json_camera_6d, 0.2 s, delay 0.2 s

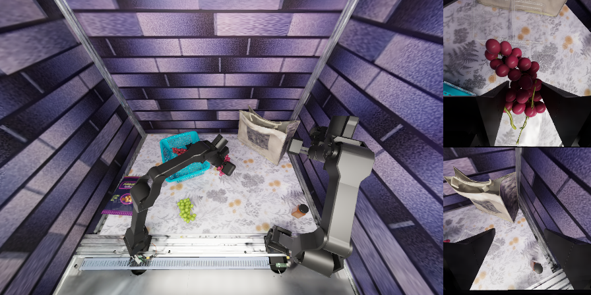R 347 14 538, 25 -3 97, 93 29 -23, 86. L 12 101 747, 39 38 84, 73 43 -54, 46. Camera 795, 0 -64 -77
{"right": {"position": [0.347, 0.014, 0.538], "rotation": [0.273, -0.957, -0.099, 0.928, 0.289, -0.233], "gripper": 0.086}, "left": {"position": [0.012, 0.101, 0.747], "rotation": [0.564, -0.818, 0.108, 0.725, 0.429, -0.539], "gripper": 0.046}}

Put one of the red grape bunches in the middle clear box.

{"right": {"position": [0.347, 0.015, 0.538], "rotation": [0.273, -0.957, -0.099, 0.928, 0.289, -0.234], "gripper": 0.086}, "left": {"position": [0.117, 0.157, 0.747], "rotation": [0.641, -0.767, 0.004, 0.643, 0.534, -0.549], "gripper": 0.041}}
